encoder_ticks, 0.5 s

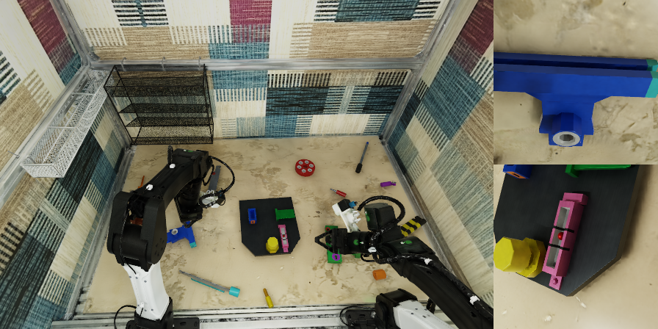R joints 13 48 25 -27 -34 17, 205 -164 112, 40 66 -64, 27 -75 -61, 53. L joints -16 106 85 -79 -13 53, 303 258 107, -11 26 -96, -94 -35 1, 58. Camera -147 70 872, 65 -2 -76, -4 -100 -1
2194,2591,2333,1736,1658,2242,53,1869,3252,3015,1154,1902,2647,58

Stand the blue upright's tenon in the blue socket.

2194,2592,2333,1738,1658,2242,54,1857,3299,2989,1162,1803,2643,58
